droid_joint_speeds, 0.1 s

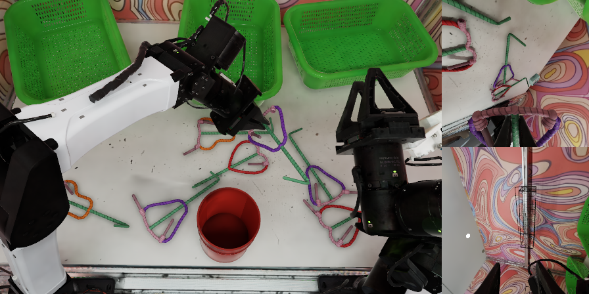R joints 49 38 26 34 44 76, 250 -198 355, 96 4 26, 26 5 -96, 38. L joints -41 113 95 -40 36 -78, 308 -87 161, -4 -72 -69, 47 -62 62, 7. Camera -16 15 690, 45 -3 -89, -1 -100 3

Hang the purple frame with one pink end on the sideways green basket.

[0.48, -0.22, -0.08, -0.15, 0.27, 0.12, 0.58, 0.11, -0.15, -0.20, 0.40, 0.33, 0.13, 0.95]
